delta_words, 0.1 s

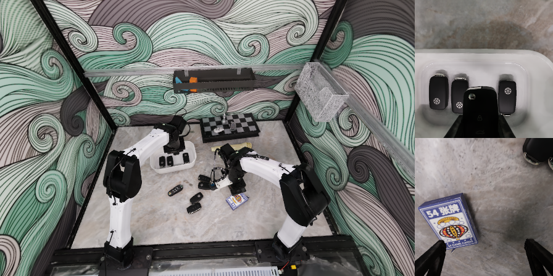R 96 784 371, -8 100 1, -34 -4 94, 83. L -179 754 561, -9 93 34, 97 1 22, 33. Camera 856, -1 76 65, 100 2 0

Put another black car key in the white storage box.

R left 1 up 1 near 34 tipnear 3 ccw 7 tipleft 1 open 1 L right 0 tipaway 0 close 11
